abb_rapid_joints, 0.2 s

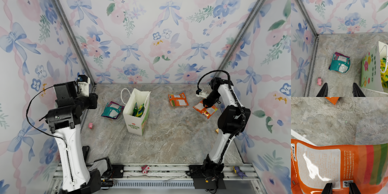R joints -11 120 113 -81 -2 -50, 404 -381 124, 3 3 -100, 63 -78 -1, 24. L joints 16 66 99 -71 14 10, 274 341 397, 81 -2 -59, -3 -100 1, 40. Camera -116 78 887, 62 -1 -78, 0 -100 1
T_ROB_R: MoveAbsJ [-11.3,120.3,112.6,-80.5,-1.9,-50.3], vmax, fine, tool0;
T_ROB_R: g_MoveTo 24.0;
T_ROB_L: MoveAbsJ [15.7,65.7,99.5,-70.8,14.2,10.0], vmax, fine, tool0;
T_ROB_L: g_MoveTo 40.1;

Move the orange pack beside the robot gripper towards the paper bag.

T_ROB_R: MoveAbsJ [-11.4,120.1,112.6,-80.6,-1.7,-50.4], vmax, fine, tool0;
T_ROB_R: g_MoveTo 21.6;
T_ROB_L: MoveAbsJ [15.8,66.0,99.8,-70.8,14.1,10.0], vmax, fine, tool0;
T_ROB_L: g_MoveTo 39.8;
